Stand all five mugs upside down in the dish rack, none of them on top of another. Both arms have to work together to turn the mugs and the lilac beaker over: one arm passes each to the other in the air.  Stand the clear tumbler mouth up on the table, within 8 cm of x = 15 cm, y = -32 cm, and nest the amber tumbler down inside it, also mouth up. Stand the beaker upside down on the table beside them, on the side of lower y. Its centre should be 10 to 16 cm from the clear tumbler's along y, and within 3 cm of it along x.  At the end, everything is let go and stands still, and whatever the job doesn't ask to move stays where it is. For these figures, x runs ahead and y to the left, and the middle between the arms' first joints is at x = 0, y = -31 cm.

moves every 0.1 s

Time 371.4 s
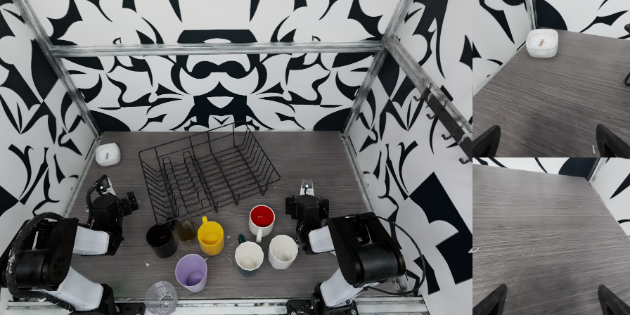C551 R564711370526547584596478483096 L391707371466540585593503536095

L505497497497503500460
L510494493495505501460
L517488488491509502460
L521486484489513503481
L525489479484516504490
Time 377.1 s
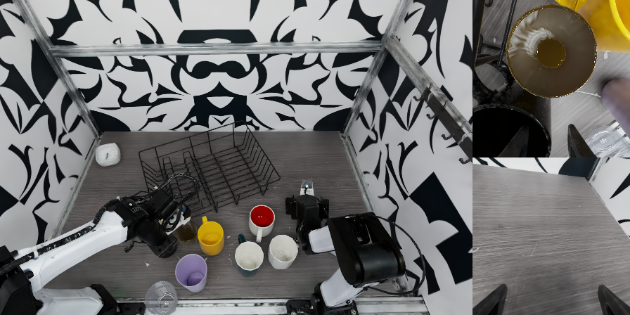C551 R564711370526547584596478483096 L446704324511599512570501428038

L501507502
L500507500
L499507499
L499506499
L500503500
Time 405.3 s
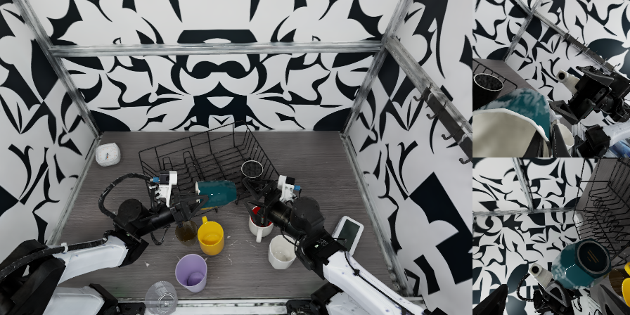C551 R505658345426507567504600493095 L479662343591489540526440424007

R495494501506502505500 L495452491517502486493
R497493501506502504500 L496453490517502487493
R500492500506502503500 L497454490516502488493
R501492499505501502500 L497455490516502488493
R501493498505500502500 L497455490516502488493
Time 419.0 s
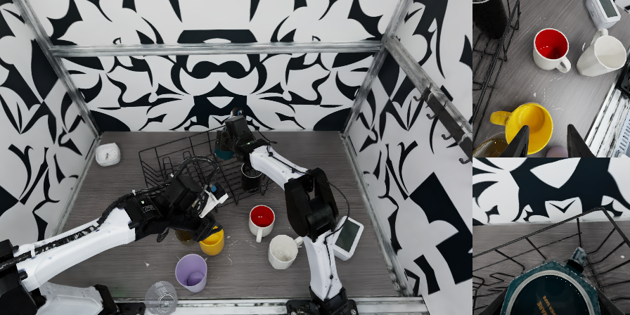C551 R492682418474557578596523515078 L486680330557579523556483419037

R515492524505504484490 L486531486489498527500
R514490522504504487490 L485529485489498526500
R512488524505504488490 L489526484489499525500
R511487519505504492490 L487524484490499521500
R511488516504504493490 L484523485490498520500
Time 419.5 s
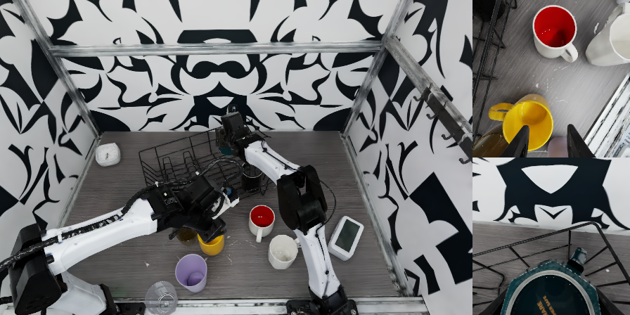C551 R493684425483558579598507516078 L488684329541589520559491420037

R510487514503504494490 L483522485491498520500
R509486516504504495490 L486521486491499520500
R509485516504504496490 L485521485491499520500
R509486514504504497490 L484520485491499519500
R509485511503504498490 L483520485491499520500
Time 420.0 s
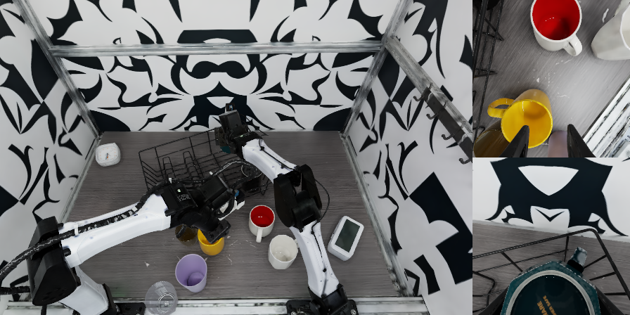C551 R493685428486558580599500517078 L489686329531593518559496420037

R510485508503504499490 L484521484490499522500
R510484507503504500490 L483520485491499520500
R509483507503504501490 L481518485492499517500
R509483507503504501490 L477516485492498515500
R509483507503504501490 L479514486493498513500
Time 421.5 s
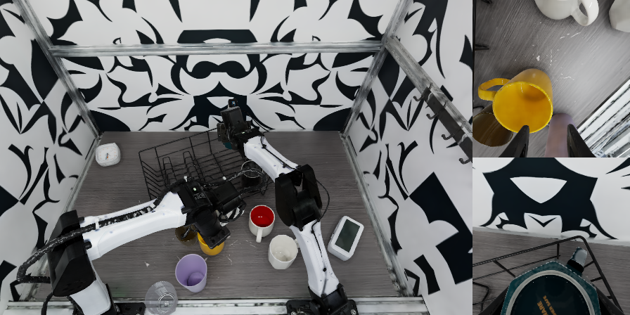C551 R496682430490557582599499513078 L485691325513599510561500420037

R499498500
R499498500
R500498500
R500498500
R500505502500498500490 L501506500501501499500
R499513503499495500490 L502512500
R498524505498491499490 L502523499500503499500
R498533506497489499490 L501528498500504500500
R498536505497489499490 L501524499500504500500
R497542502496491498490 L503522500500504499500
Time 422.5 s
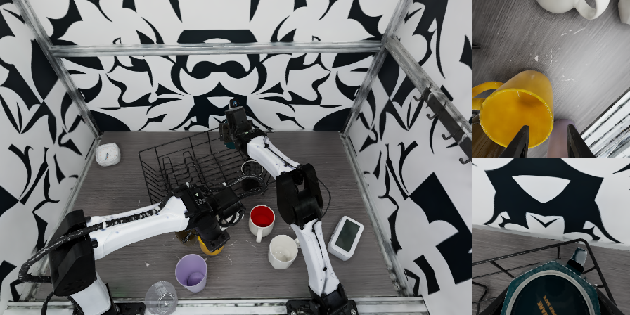C551 R497685432485557581598500519078 L484697325512599510560500420037

R495542500496493498490 L504520500500503498500
R494537499497494499490 L502520499
R495532500498495500490 L502518499
R495525499499495500490 L502513498
R494523499499495500490 L502512498
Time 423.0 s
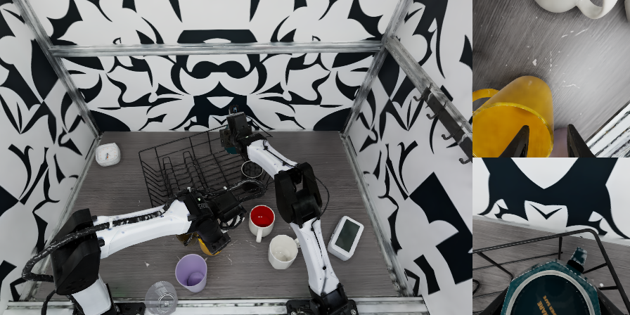C551 R496692432483559579598500522078 L485702325513599510559500419037

R495524499499496500490 L500512498
R496526499499496499490 L499514497
R497527498499497499490 L499513497
R497528498498497499490 L500511497
R497527498498497499490 L500508497
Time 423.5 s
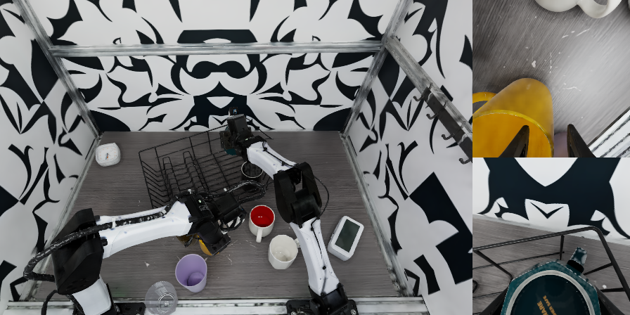C551 R496694433482558579597500522078 L485704325514598511559500419037

R497523498498497499490 L499507497
R497521498498497499490 L498507497
R497520497498497499490 L498507497
R497520497498497499490 L499506497
R497520497498497499490 L500503497
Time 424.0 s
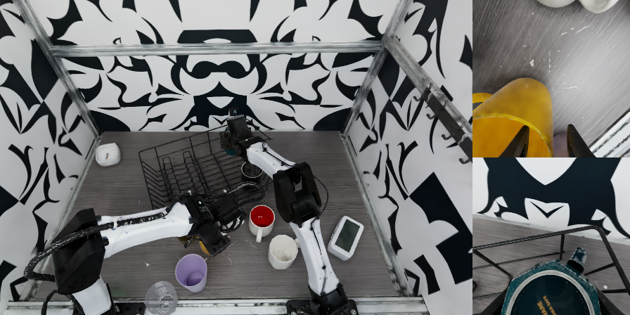C551 R496695433482558579597500522078 L485705325514599510558500419037

R498520497498497499490 L501502498
R498518497498497499490 L500501499
R498513498
R498505500
R499498501
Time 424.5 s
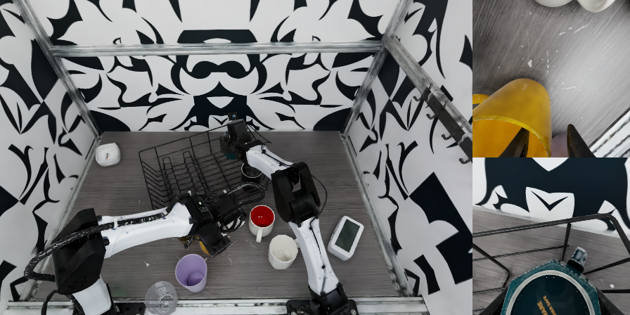C551 R495700432480560578597500525078 L485706324514599509558499418037

hold
hold
hold
hold
L500500500500500501463
L500500500500500501463
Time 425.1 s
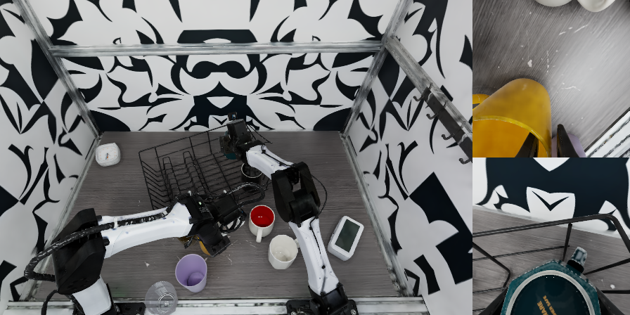C551 R495700432480560578597500525078 L485706324514599509558499418012

L500500500500500501483
L499499501501500500494
L499499501501500500494
L499499501501500500494
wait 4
L502497501
L504495500
R500499500500500500519 L510493498
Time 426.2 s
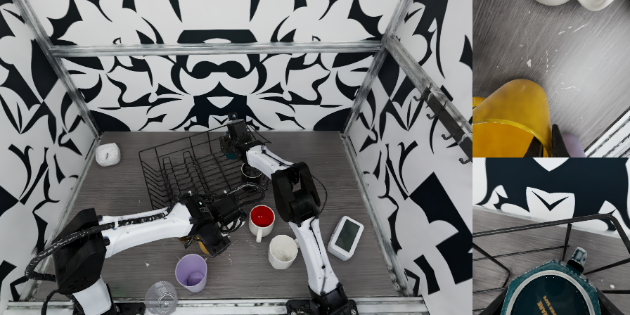C551 R495700432480560578597500525078 L485706324514599509557499418007

R500499500500500500519 L516491497
R500496500500500500517 L521487496
R502498497 L524484497
R503492494496500498500 L519473499
R503483493495500498500 L514464501501497498494
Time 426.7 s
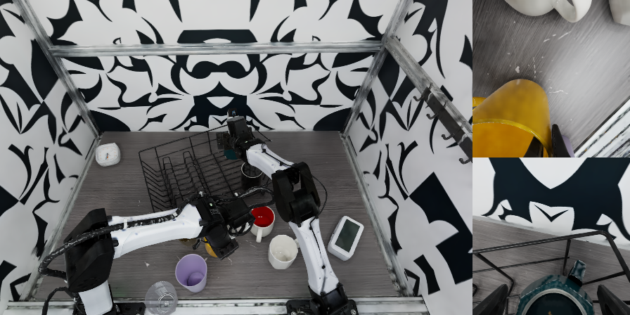C551 R494695434479555581597501525095 L491703322512599508555500417007

R504471491494500497500 L509452503501497498494
R505461489494500497500 L505444502501497499494
R508461483492499499500 L501443500501498496494
R510464476490498501500 L498446498501498493494
R512472467488496505500 L495451498502498488494
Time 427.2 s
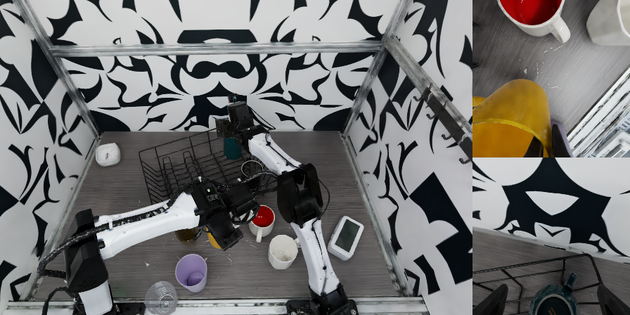C551 R495677435477553582597502526095 L493688322515598509556499417007

R513477463487495508500 L496446499503497482494
R513486456486493512500 L500441502504497474494
R512495452484492514500 L500445506505497470494
R511504448483490517500 L502453509505498468494
R509504448484489519500 L507456511506499466494
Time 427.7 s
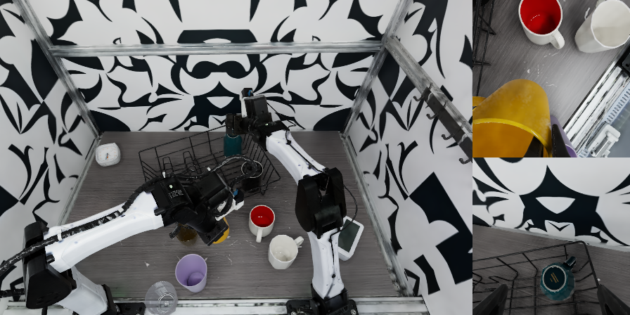C551 R502666423464554576593520530095 L487676323535593512559488420007

R508504445485488521500 L512455513507500464494
R506501445486488523500 L515452515509501463494
R500501457489490518500 L518455514509502468494
R499502457489489518500 L519454514510502468494
R500505453489488519500 L518453515511503466494
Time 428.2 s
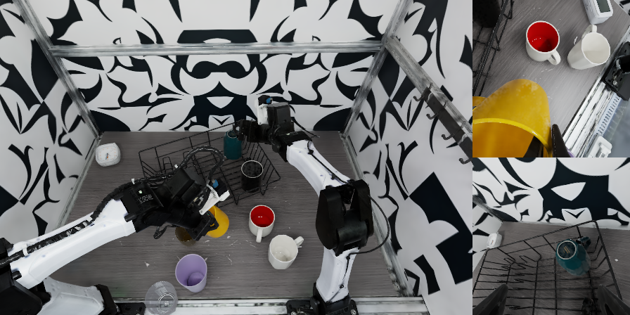C551 R507663409445549568583543536095 L485672326556582516558476422007

R501511455488490516500 L516455514510503469494
R503508453488490518500 L514451515511502467494
R502504452488489520500 L516446516513503465494
R501508454488489517500 L516448514513503467494
R501508452488489518500 L514445515513503465494
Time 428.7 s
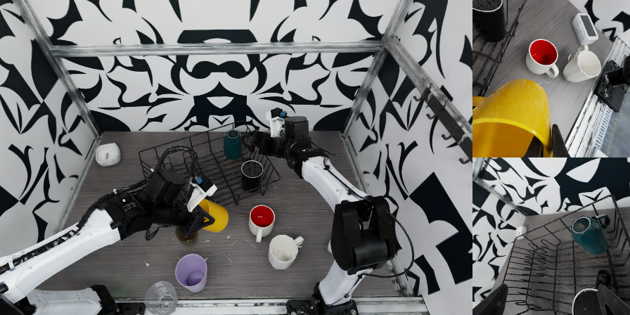C551 R511663395431540560569562539095 L483671329570568520555465424007

R500508449488488519500 L515442516514503463494
R499511453488489517500 L514443514514504466494
R500509452487488518500 L512439513516504464494
R499508449487487520500 L512435513517505462494
R498511454487489516500 L510437511517505465494
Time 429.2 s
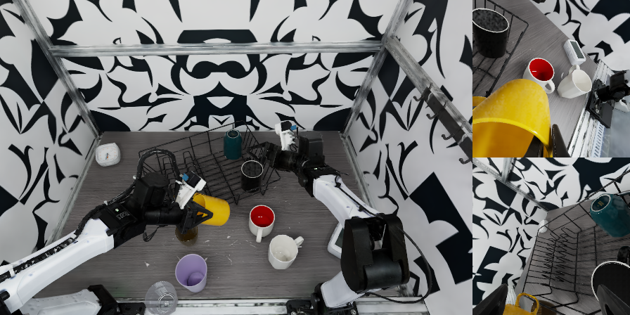C551 R514663381418527551550577539095 L481671334583550524549454426007

R497509451487488517500 L509434511518505465494
R495507450487487519500 L508430510520505463494
R496510456487489516500 L507432507520505467494
R495509455486489516500 L504431506520505466494
R493506453487488517500 L502428506522506465494
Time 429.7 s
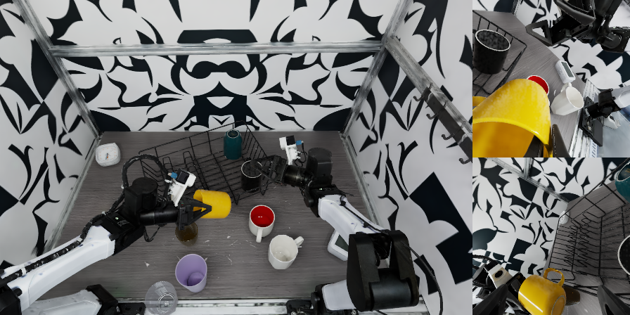C551 R514662368410513542530587538095 L481669338591529528541444428007

R490506447485487518500 L500430506522505464494
R487504447485487519500 L499433505522505465494
R482500454486488517500 L500436501522506469494
R480499460488490514500 L499436498523506472494
R481499467489491511500 L498436496523505476494
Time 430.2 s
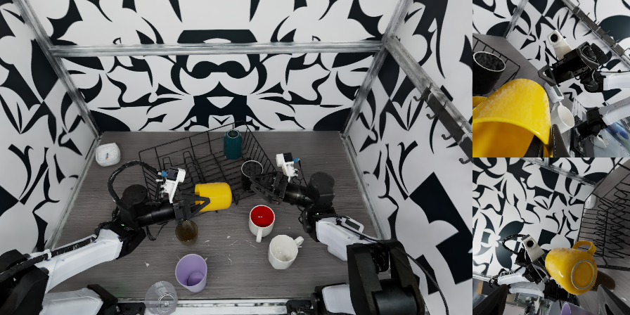C551 R509660352405497530507594533095 L480666342595506531528437427007

R484500475490494509500 L499439493523505480494
R486504482490496506500 L499444492522504484494
R487508487489498504500 L499451491520504487494
R489512492489499502500 L498456492518503489494
R491514494489500502500 L498459492517503490494
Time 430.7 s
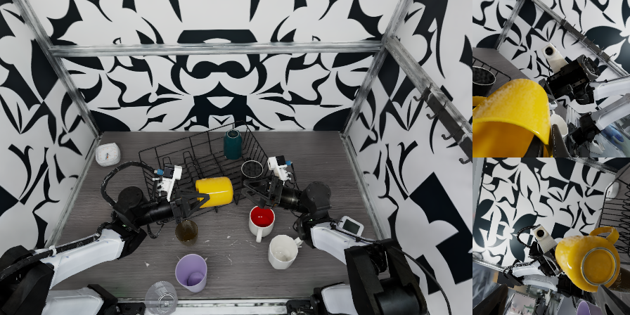C551 R504655346403488523497594533095 L480660342596497529521439423007

R492516495488501501500 L498462493516503491494
R492517495488501501500 L498465495515502492494
R492518496488501500500 L498469496514501493494
R495518497489501499500 L498472498512500494494
R497519499489501499500 L499477499510499495494
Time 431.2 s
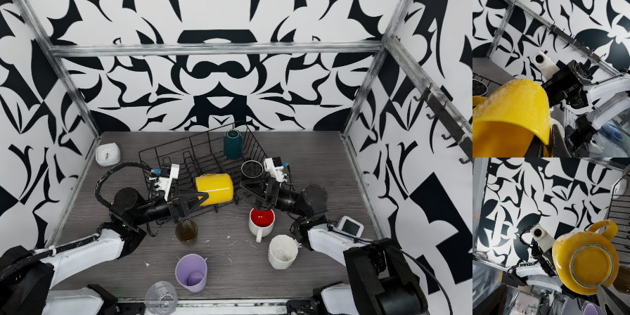C551 R501654344404485523493594533095 L480655341596490526516445418007

R498520500489501498500 L499481500507499496494
R498521500489501498500 L499487500505499497494
R498522500489501498500 L500494501
R498522500489501497500
R499520500490500497500 L500503502
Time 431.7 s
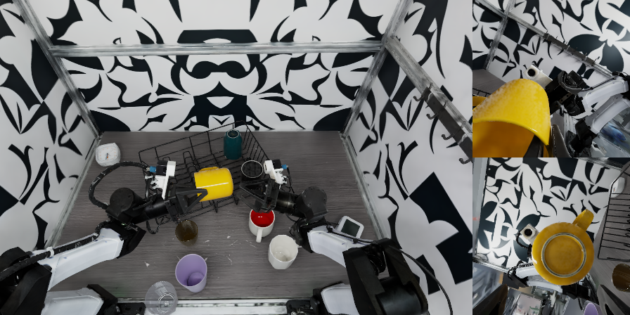C551 R501656344404486524494595529095 L480650340596485525514450415007

R499515502492500498500 L500503502
R499510501495500499500 L500503502
R500507501496500499500 L500503502
R500505501 L500503502
R500503501 L500503502
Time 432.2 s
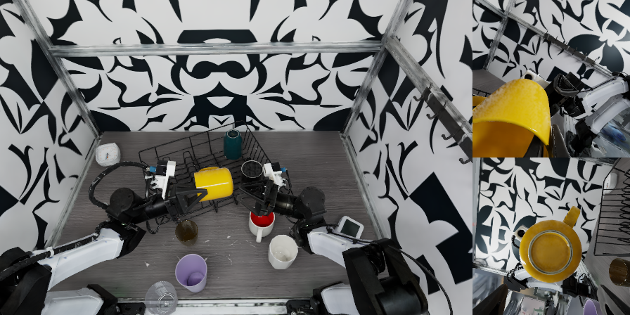C551 R501659344404489525495597524095 L480650340596485525515450415007

L500503502
L500503502
L501503501
L501503501
L501503501
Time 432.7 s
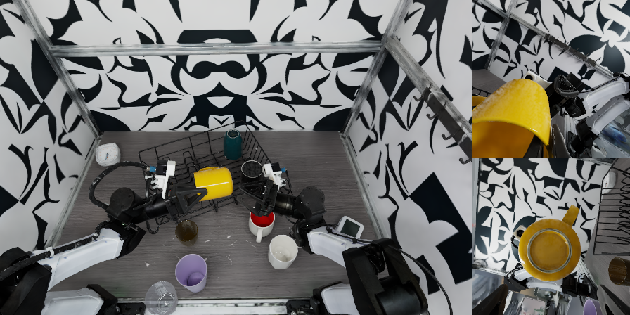C551 R501659344404490525495597523095 L480651341595485526515449415007

L501502500
hold
hold
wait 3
R494497499
R488496498501498500500
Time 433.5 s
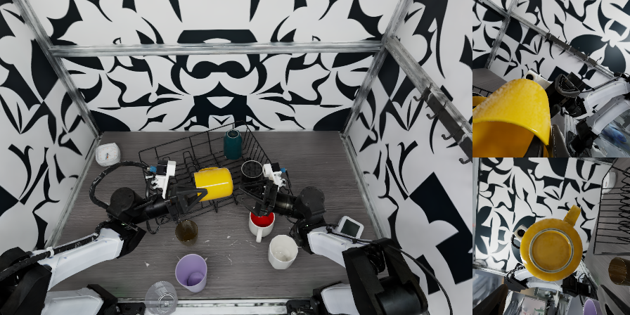C551 R500659344404490524495597522095 L480651341595486526516449415007

R480495499501497500500
R475494502502498500500
R475493507502499500500
R478493510
R481492514502502501500
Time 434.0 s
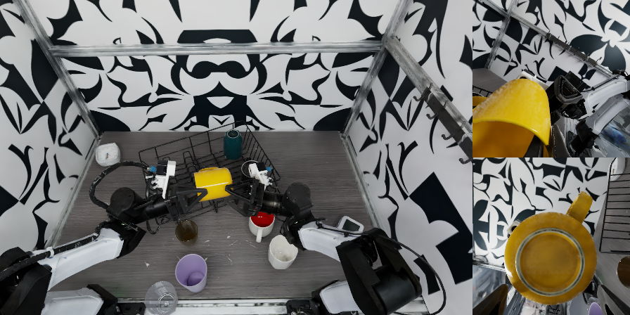C551 R491659343402490518494598521095 L480651341595486526516449415007

R483492516503503501500
R489493513503503501500
R491492512503503501500
R493491512503503500500
R492491511503502500500
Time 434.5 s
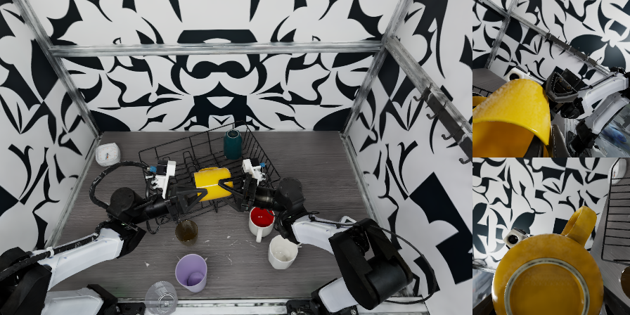C551 R487658347402490519494598521095 L480651341595486526516449415007

R493492511503502500500
R494493511503502500500
R494494510503502500500
R495493510503502501500
R496493509503501501500
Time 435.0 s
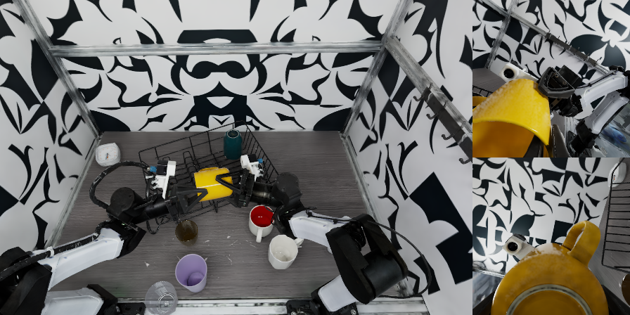C551 R485658350402491520495598521095 L480651341595486526516449415007

R497494507503501501500
R498493505503501501500
R498492503504501501500
R499492503504501501500
R499492503504501501460
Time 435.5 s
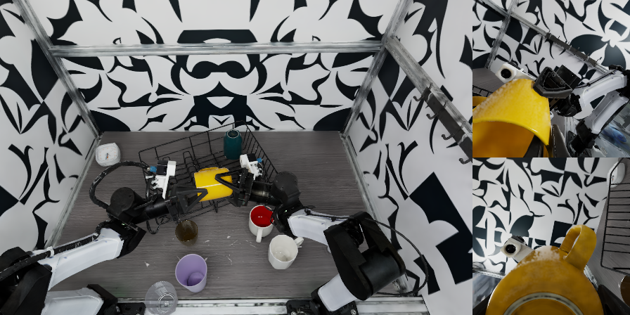C551 R485658351402491520495598521088 L480651341595486526516449416007

R499492503504501501460
R499495503502501500460
R499495502502501501460
R499495502502501501460
R499496502
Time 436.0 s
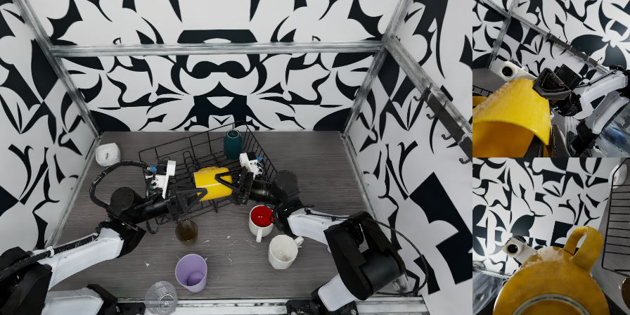C551 R485657351402490519495597522081 L480651341595486527516449416007

R500496502
R500496502
R500497501
R500497501
R500497501
R500497501
R500497501
R500497501
R500497501
R500497501
R500497501
R500497501
R500497501 L500500499500500500532
R500498501 L500501499500500500532
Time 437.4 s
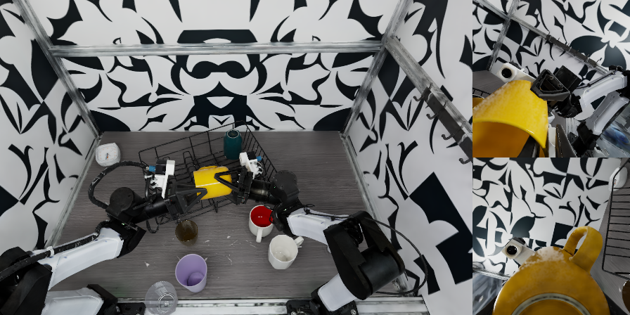C551 R484657352403490522495597522081 L480649341595483526515451414025

L500503499499501501524
R502497496 L499511501495500503500
R502498496501497499490 L500511501495500503500
R501498496501497499490 L500511501495500503500
R500498495501497499490 L496511500495500503500
